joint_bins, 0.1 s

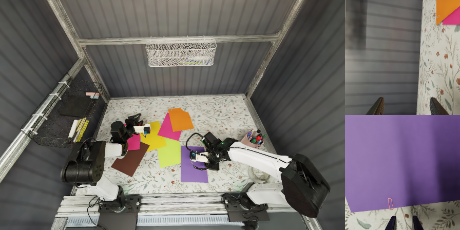R joints 36 79 42 -44 -6 -43, 177 -145 49, 5 18 -98, 99 -16 2, 20. L joints 0 96 31 54 24 86, 430 235 147, 89 -42 -19, -23 -7 -97, 53. Camera -79 23 821, 62 2 -79, -1 -100 -3

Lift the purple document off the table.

129 129 127 129 128 129 52 127 127 128 127 127 131 142
